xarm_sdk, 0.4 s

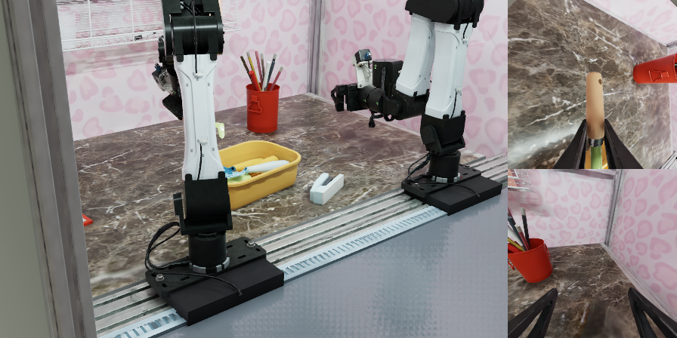R 348 -360 129, 95 -29 -13, -28 -96 4, 97. L 435 72 116, 46 -40 -79, 1 -89 46, 21. Camera -725 739 562, 74 -54 -40, -59 -81 1
right.set_servo_cartesian([348.3, -359.6, 129.3, 164.3, -82.2, -1.0])
right.set_gripper_position(850)
left.set_servo_cartesian([434.6, 71.7, 116.0, 149.9, -23.6, 13.9])
left.set_gripper_position(181)

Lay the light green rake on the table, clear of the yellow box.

right.set_servo_cartesian([348.4, -359.6, 129.4, 164.3, -82.2, -1.0])
left.set_servo_cartesian([445.5, 76.7, 63.2, 149.2, -24.5, 19.7])
left.set_gripper_position(0)
